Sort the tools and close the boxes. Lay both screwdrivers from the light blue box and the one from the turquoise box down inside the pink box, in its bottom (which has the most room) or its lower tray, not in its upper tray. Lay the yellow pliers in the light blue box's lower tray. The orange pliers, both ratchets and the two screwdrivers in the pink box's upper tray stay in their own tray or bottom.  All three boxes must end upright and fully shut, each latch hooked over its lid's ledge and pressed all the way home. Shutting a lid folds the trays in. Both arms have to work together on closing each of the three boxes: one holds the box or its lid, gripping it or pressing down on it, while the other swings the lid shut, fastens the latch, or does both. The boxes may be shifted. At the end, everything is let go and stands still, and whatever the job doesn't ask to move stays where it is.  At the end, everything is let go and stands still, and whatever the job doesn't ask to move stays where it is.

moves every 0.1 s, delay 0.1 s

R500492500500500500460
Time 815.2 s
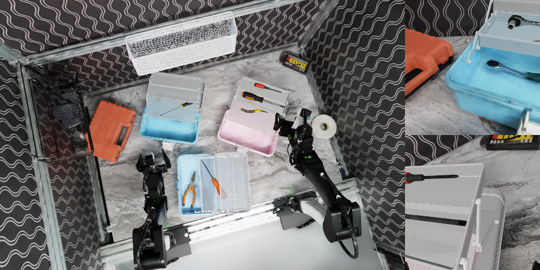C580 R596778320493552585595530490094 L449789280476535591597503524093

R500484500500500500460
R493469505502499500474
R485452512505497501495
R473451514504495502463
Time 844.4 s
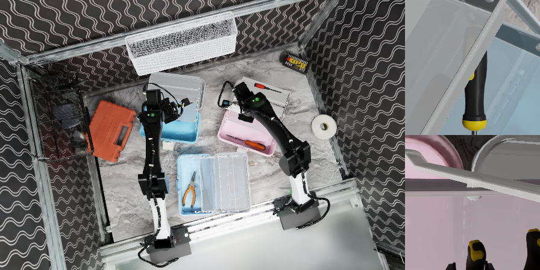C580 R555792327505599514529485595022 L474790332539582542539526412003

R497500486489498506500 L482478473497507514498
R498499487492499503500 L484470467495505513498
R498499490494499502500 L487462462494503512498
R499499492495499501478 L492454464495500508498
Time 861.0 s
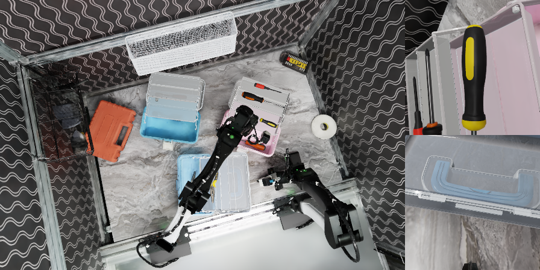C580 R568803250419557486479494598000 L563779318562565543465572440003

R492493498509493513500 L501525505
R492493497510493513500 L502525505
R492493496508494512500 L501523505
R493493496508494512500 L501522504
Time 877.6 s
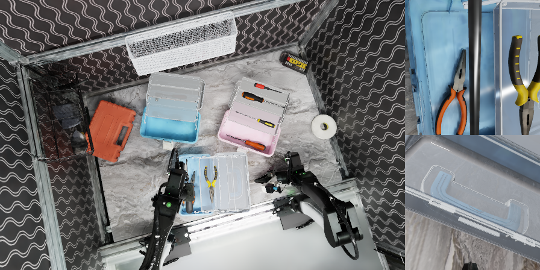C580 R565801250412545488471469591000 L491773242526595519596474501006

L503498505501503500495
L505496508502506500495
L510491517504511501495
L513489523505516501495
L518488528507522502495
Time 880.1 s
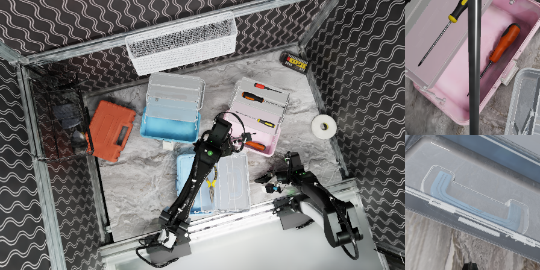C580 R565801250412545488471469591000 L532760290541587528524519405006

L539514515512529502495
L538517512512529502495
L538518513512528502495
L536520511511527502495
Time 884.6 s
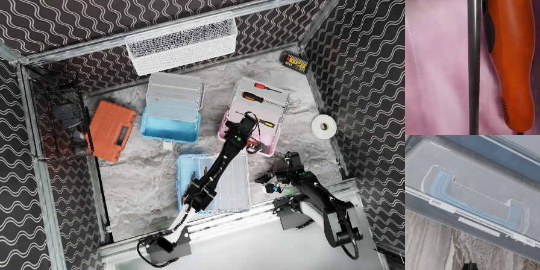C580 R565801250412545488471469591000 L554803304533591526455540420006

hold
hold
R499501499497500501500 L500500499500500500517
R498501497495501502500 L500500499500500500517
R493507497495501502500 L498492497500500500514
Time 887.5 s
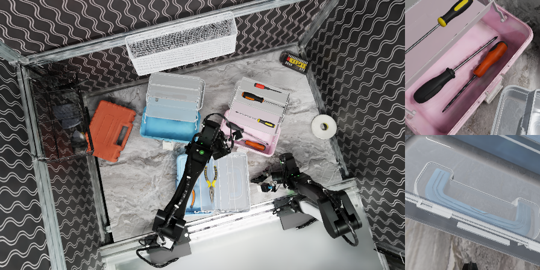C580 R562806250412545487473473592000 L531768286561576521541493409045

L485483477483482483500
L485484476483483483500
L485485475483483483500
L486486475483483483500
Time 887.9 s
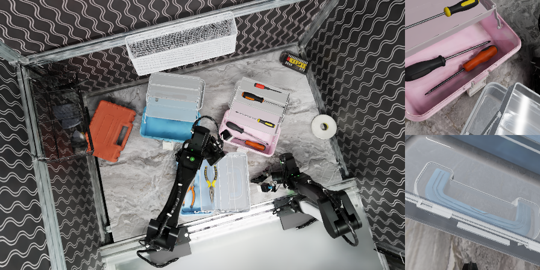C580 R562806250412545487473473592000 L526766281566572520553474419045

L487487474483484483500
L488489474482484483500
L488491474481485484500
L488494473480485484500
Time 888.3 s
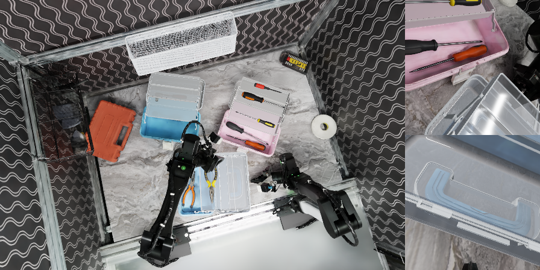C580 R562806250412545487473473592000 L522764274573566520560453435045

L488496472480486485500
L490500469479486485500
L491501469479487486500
L492503468478488486500
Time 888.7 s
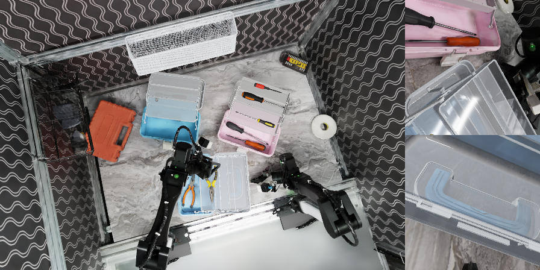C580 R562806250412545487473473592000 L518766266577560519562434456045

L493505468478489486500
L495508466477490487500
L497510465476491487500
L498509466477492488500
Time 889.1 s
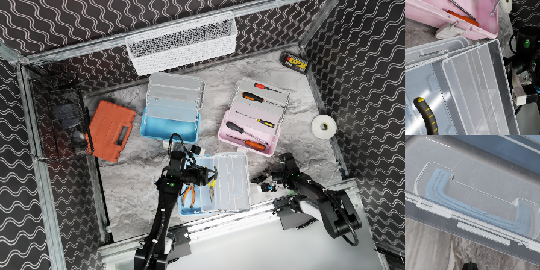C580 R562806250412545487473473592000 L516769257582555515557421480045

L498508469480493489500
L499505476485495491500
L504504483490496493500
L507505489493498495500
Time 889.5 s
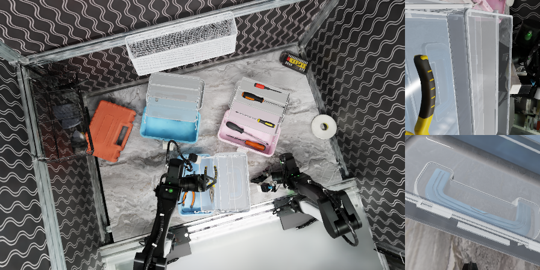C580 R562806250412545487473473592000 L516773249585551510551414499045

L509505491495499496500
L509505492497499496500
L507505492497500497500
L506505493498500498500
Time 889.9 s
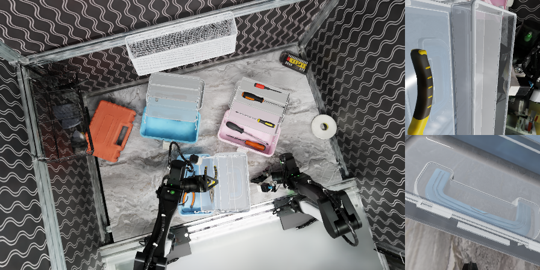C580 R562806250412545487473473592000 L518775248587549510549413505045

L506504495
L507507495
L506509494
L503509494
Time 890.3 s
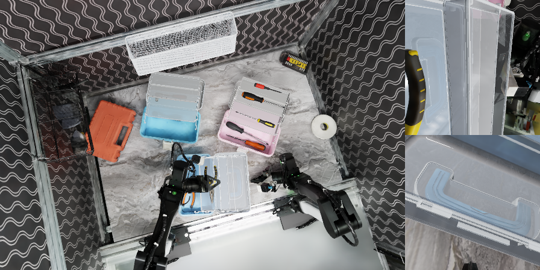C580 R562806250412545487473473592000 L520774248587548510547412503045

L501507495
L499507496
L499507495
L499507495
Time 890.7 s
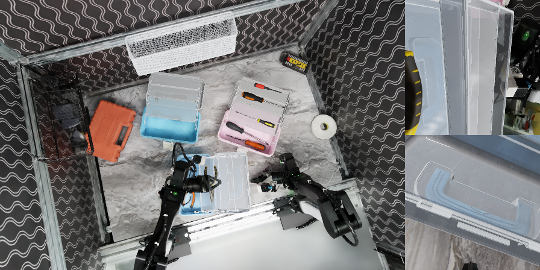C580 R562806250412545487473473592000 L521775248588547510547412503045

L499507494
L499506495
L499503497
hold
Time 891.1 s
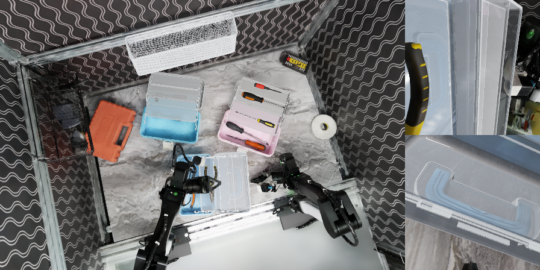C580 R562806250412545487473473592000 L521776247588548509547412506045

hold
hold
R500500500500500501506 L504502500
L508504500
L511506501
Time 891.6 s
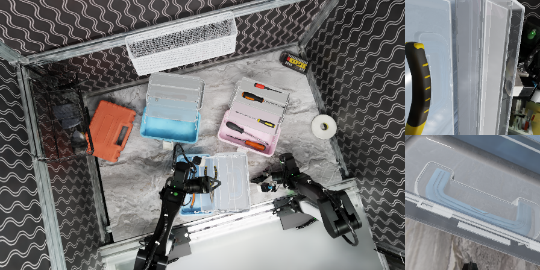C580 R562806249412546487472473592000 L521777246587548509548412506045

R499498502 L512507503
R499498502 L512508505
R499498501 L511510505
L507507505
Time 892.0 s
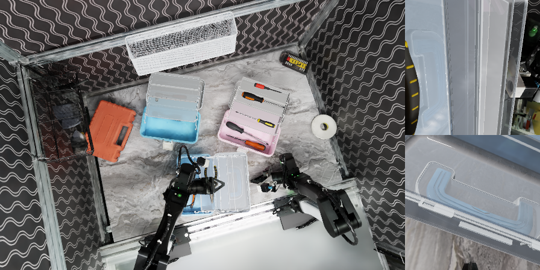C580 R562806249412545487472473592000 L525779246587548508548412504045

L503504505
L501502505500498500495
L500503504499499500495
L500503502499499500493
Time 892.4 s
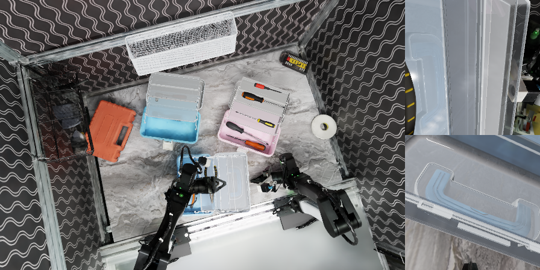C580 R562806249412545487472472592000 L526779247587547510547412505041

L500503502499500500493
L500503501499500500493
L500502501500500500493
L500500501500500500493
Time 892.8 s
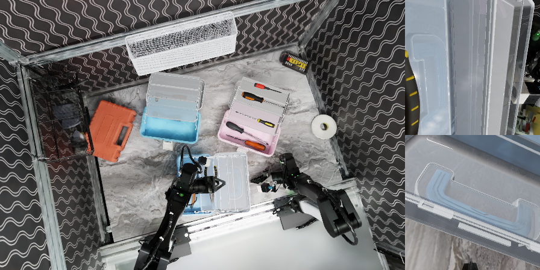C580 R562806249412545487472472592000 L526780247587548509547412506033

L500499501500500500493
L500500500500500500493
L500499500500500500493
L501498500501500499493
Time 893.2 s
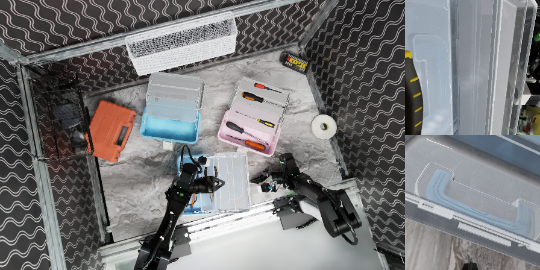C580 R562806249412545487473472592000 L526781247587549510548413506023

L501497500501501499493
L501496500501501498493
L501496500501501498493
L502496500501501498495
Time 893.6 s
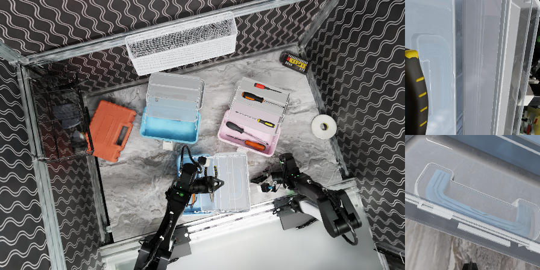C580 R562806249411545487473472592000 L526781247587549510549413506019

L502496499501501498495
L500493499500501498506
L497489499
L493486498
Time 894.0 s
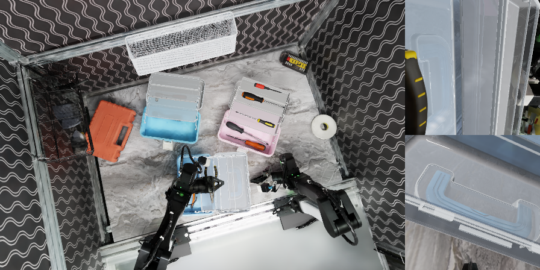C580 R562806249411545487473472592000 L526781247587549510549413505019

L490483498
L486481498
L484481498
L483482498
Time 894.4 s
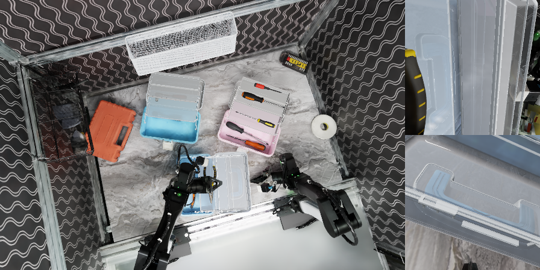C580 R562806249411545487473472592000 L523779247587548510548412504019

L483483498
R495500500 L484485497
R490500500 L484487497
R483500500 L486488497
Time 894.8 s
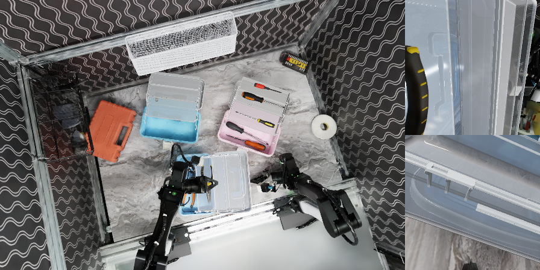C580 R561806249411544486472473592000 L519776247587548510547412504019

R479500503 L487490497
R479501506502503498500 L488491496
R479500510502504499500 L489491496
R489485512503506498500 L489492496
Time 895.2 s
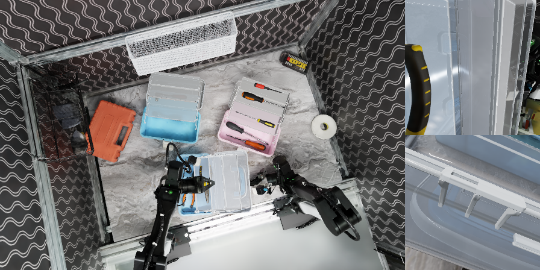C580 R555806246412544482469474591000 L515775247588547510547412504019

R498471512503507497500 L489493496
R504458512504507496500 L490493496
R503464509502505497500 L493494496
R498467505499503497500 L493495495
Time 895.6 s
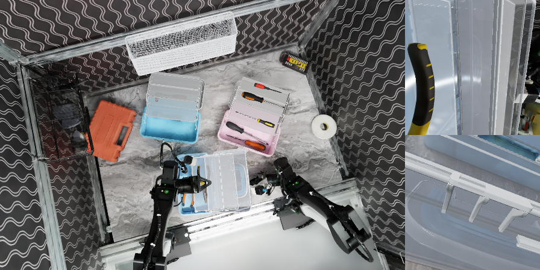C580 R555799248413548491474471592000 L511774248587547512547412505019

R495468502498502496500 L491496493
R489459502500503496500 L486497493
R485451503502504495500 L484498493498502500500
R487459504502504496500 L488498493498502499500
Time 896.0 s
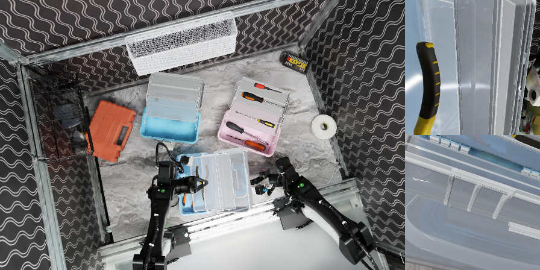C580 R554788248416553492475474593000 L507773247587548512548412505019

R484461505501506496500 L490499494498503499500
R481462505500508494500 L489499494498503499500
R480463506501508495500 L490500494498503499500
R475460508502509495500 L489500494497502499500
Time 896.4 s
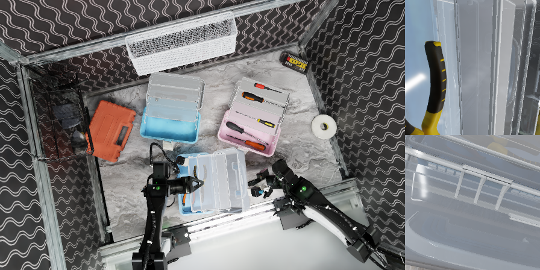C580 R550779246418557493476476594000 L504774247587548512548412505019

R473464509502510494500 L490501494497502499500
R471464509503511495500 L489501495498502499500
R478472511503510498500 L493500495
R480478512503510498500 L494500495
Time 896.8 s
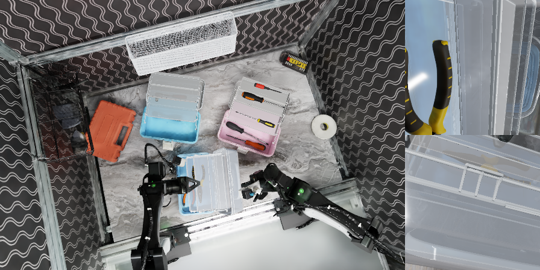C580 R542769245423564497478479595000 L500775247587548512548412504019

R481481512503509498500 L495500495
R478479510504507498500 L494501495
R480480510504507500500 L494501495
R483481510504507500500 L495500495
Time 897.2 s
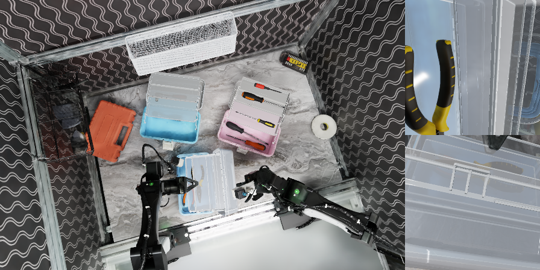C580 R538767245426567499481480596000 L498775247587548512548412504019

R485484510504506501500 L496500495
R486485509504505501500 L496500495
R486486509504505501500 L497500495
R486486508504505501500 L496500495
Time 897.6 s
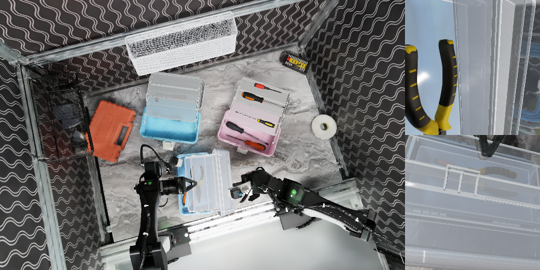C580 R535765246427568502484480597000 L497775246587548511548412504019

R485487508504504500500 L496500495
R488488508504504501500 L497500495
R491489508504504501500 L498499496
R494490508503503502500 L499499496
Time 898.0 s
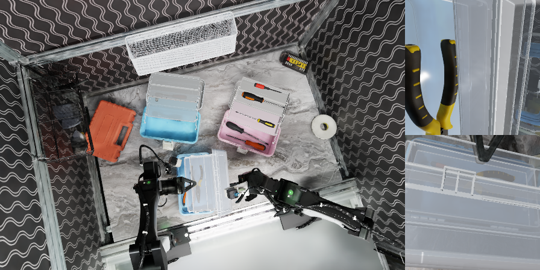C580 R533764246428569503485480597000 L496776246587548511548412504019

R494490508504503502500 L500499496
R493489508504502503500 L500499496
R493489508504502503500 L500499496
R494491506503502503500 L500499496
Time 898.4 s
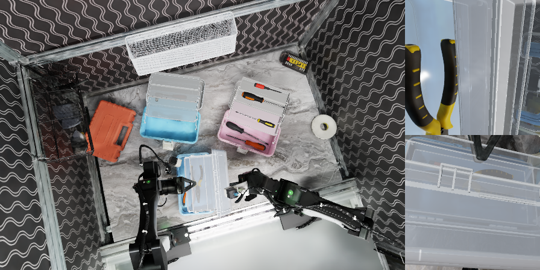C580 R532763246428569505486479597000 L496776246587548511548412504019

R495494505502501502500 L500499496
R496496503 L501499496
R496496502 L501498497
R497496501 L501498498
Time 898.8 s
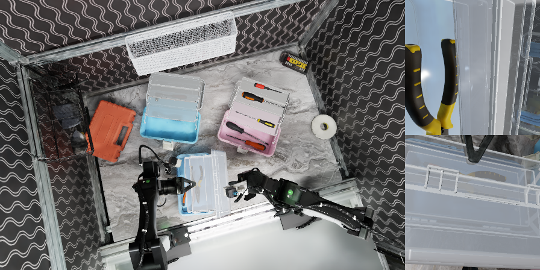C580 R532762247428569506487478597000 L496776246587548510548412504019

R498496501 L501498498
R498496501 L501498498
R498496500 L501498499
R498497500 L501498499
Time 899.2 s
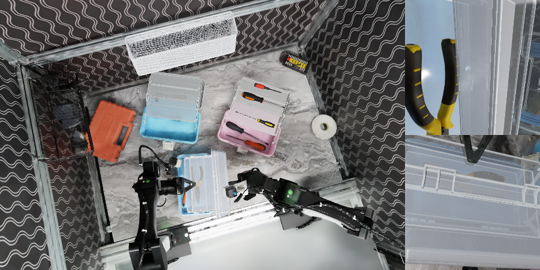C580 R531762247428569506488478597000 L496776246587548510548412504019

R498497500 L501498499
R498497500
R499497500
R499498500
R499498500
R499498500
R499498500
hold
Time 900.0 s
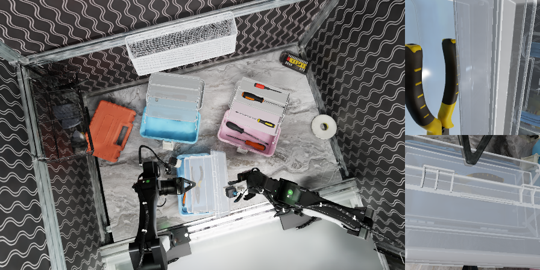C580 R531762248427568507488477597000 L496776245587548510548412504019

R500499500500500500490 L499501500499499499514
L498503500499499499509
R491497499500501498500 L492506500500500500505
R485499497499503495500 L485511502
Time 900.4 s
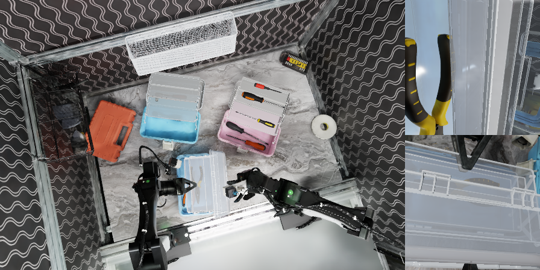C580 R530760248425566507488476596000 L496775245588546509546411507029

R477501497498504493500 L477512501
R476506498497506490500 L471513501503502502500
R480512499497508489500 L464512500504503503500
R485515500497508488500 L460512498505504504500
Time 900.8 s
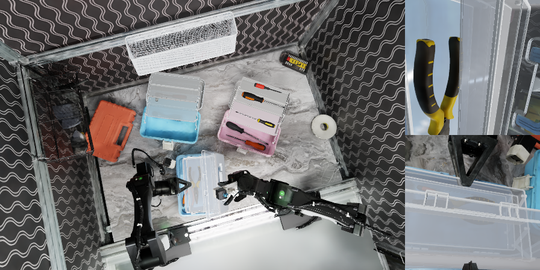C580 R518754247425566508489476596000 L488776246589544512543410511029

R497518500497507489500 L458513493504505505500
R506519502498506490500 L458514489503507506500
R512520501498505490500 L463515487501509506500
R512519500498503491500 L468516486501510506500
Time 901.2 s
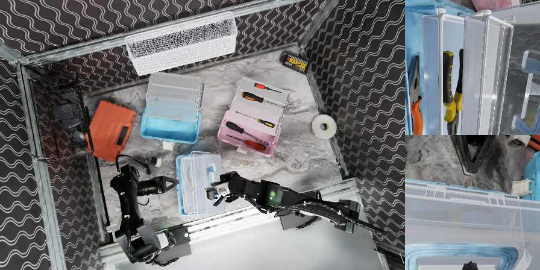C580 R514754247427567510491477597000 L477775247589543517542410510029

R512518499498503491500 L481516485482501503500
R511518499498502491500 L490516485463491500500
R509517499496504492540 L496515486447483498500
R506514499495505493540 L496516488438477497500
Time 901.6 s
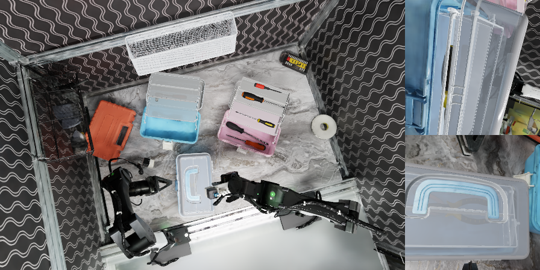C580 R516756247430570511492478597007 L471775247589543516538411526029

R501511500492509494540 L495516490434474496500
R498507500490512495540 L495516490432473496500
R495504501488516495540 L495516490430472496500
R495505501487519494528 L495516491430472496500
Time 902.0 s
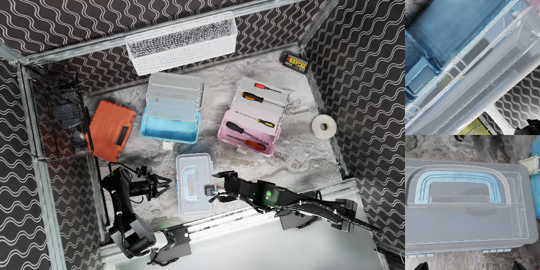C580 R516759247435575511499485599072 L471775247589543515516441579029

R495506502486522494512 L495516491429471496500
R497508502485523493500 L495516490429471496500
R498510502486524493500 L496519489447481500538
R499509502486525493500 L496520488466492505538
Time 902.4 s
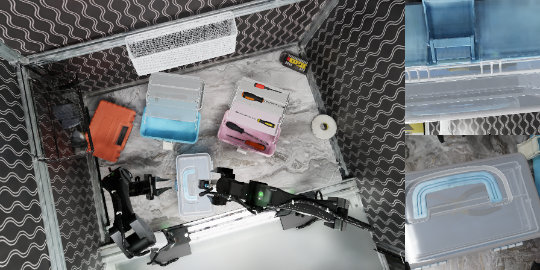C580 R513760247441580513518498598092 L471775247589543515485498599036

R499510502487525493500 L496524487482501512521
R499510502487526494500 L496528486491507517500
R500510502488526494500 L495531487496511523500
R500510502489526493500 L493534487499513526500
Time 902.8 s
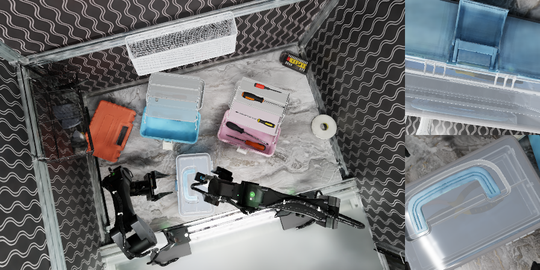C580 R510761247449584515541508591092 L471777246586549511479515596066

R500510502490527493500 L490537489500512529500
R500510503491527494500 L486538491501511530500
R502512502491527493500 L483538495502509531500
R503512502492527493500 L480538499503508532500
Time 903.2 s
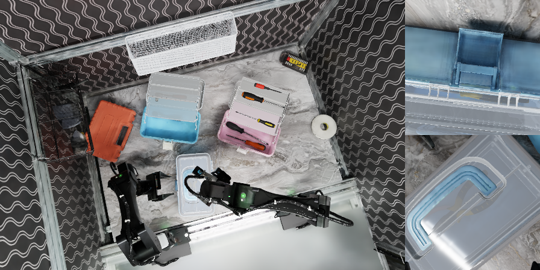C580 R508763246457589518564516575092 L471781245574567505486508599066

R502511502493528494500 L481539501503507531500
R503512502494528494500 L481539503503506531500
R504512502494529494500 L485541502502505528500
R504512503495528494500 L488542501502504525500
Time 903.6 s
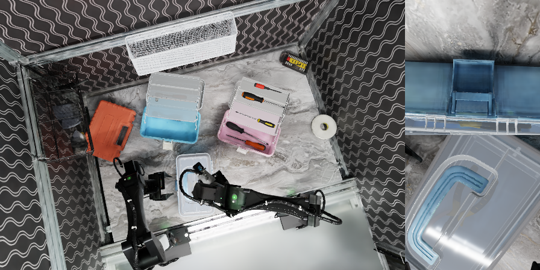C580 R506765246464591521580518558092 L471786245561579504490503599066

R506510504497521494500 L488536502502503520500
R506511503498521494500 L488531502502502516500
R506512503498523494500 L488527503502502514500
R504514501499524494500 L488524502501502513500
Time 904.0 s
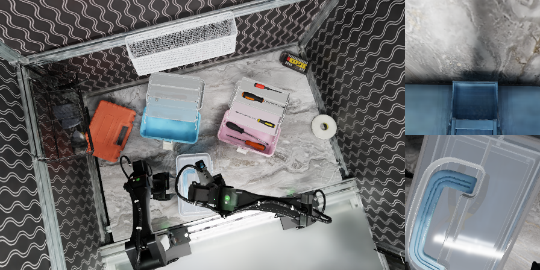C580 R504767246472593523591518538092 L473792244553585502493502600066

R504516501499523494500 L488520501501502512500
R507513502500518494500 L486517501501501511500
R507512503500515494500 L486517500501501510500
R507510503501513495500 L486517500501502510500
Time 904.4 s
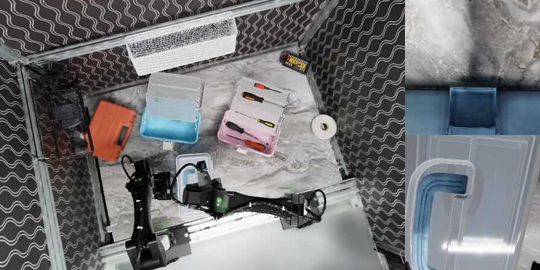C580 R503770245479594525597517517092 L473794245551586502493502600066

R506511503501512495500 L486516500501502510500
R506512502501510494500 L487514500501502509500
R506512502501508494500 L489510501501502508500
R507509503502505495500 L492507501500501505500
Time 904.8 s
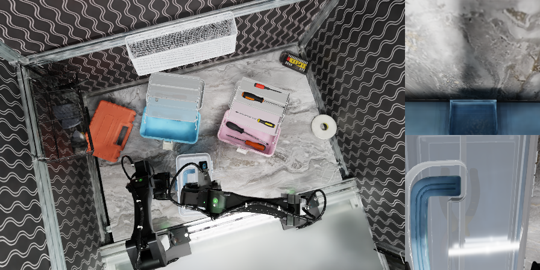C580 R502772245481595526598517508092 L471796244547588503493501600066

R508507503502503495500 L495504500500501503500
R508505503502502495500 L498502499
R508505503502501495500 L500502499
R508505504502501495500 L501501498
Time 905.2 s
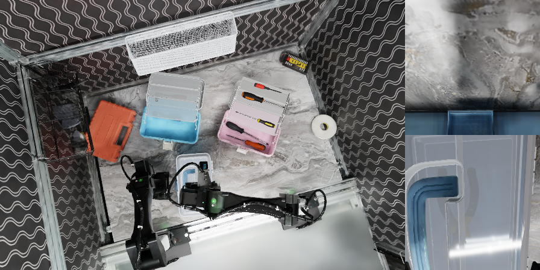C580 R502773245483595526598517504092 L470798245543590503494500600066

R508506504503500495500 L501501499
R507505503502500495500 L502501499
R505504502502500496500 L502501499
R503503501
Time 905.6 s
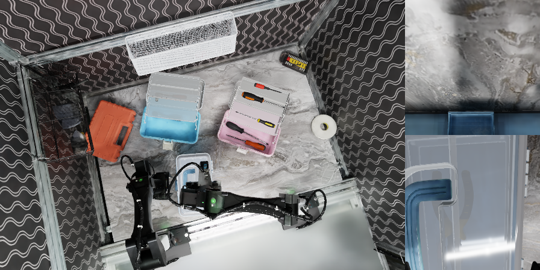C580 R504774245486595528599513504092 L469798245543590502494500600066

hold
hold
R499498500
hold
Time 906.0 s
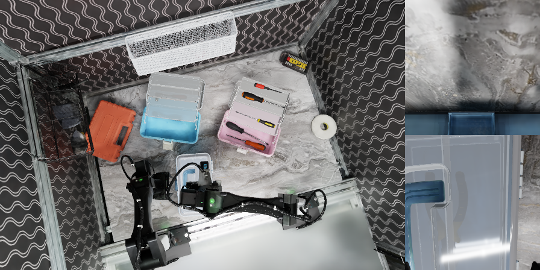C580 R504774246488595529599512504092 L470798245543590502494500600066

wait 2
R501505500499498501500 L504504499
R502510500499496501500 L506509498500498500500
R503516500499497501500 L509515499500497500500
R501514500499497502500 L510518502501496500500
